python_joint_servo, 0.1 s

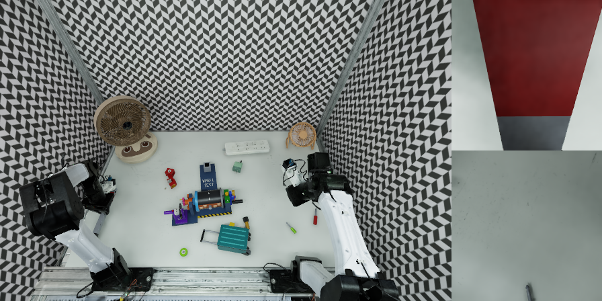R joints -6 64 59 -62 -13 -28, 249 -289 185, 38 18 -91, 43 -90 0, 16. L joints 27 105 65 -58 -10 29, 238 458 42, -21 9 -97, -5 -100 -8, 18. Camera -114 -60 871, 64 1 -77, 1 -100 -1
right.servo_j([-0.102, 1.110, 1.030, -1.090, -0.227, -0.490])
right.gripper.move(0.016)
left.servo_j([0.469, 1.828, 1.135, -1.013, -0.178, 0.502])
left.gripper.move(0.018)

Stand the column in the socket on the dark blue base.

left.servo_j([0.342, 1.739, 1.142, -0.955, -0.251, 0.395])
left.gripper.move(0.003)
